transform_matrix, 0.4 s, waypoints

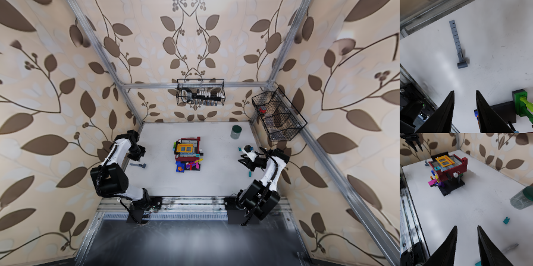R 214 -307 213, 51 66 -56, 79 -61 -1, 34. L 262 377 137, 3 10 -99, 93 -37 -1, 36. Camera -140 -64 896, 64 2 -77, 1 -100 -2
right matrix: 0.349 0.788 0.507 0.214 0.435 -0.615 0.658 -0.307 0.830 -0.009 -0.557 0.213; gripper: 0.034
left matrix: 0.367 0.930 0.030 0.262 0.924 -0.368 0.099 0.377 0.103 -0.008 -0.995 0.137; gripper: 0.036

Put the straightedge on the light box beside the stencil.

left matrix: 0.163 0.987 -0.002 0.265 0.987 -0.163 -0.003 0.426 -0.003 -0.002 -1.000 0.064
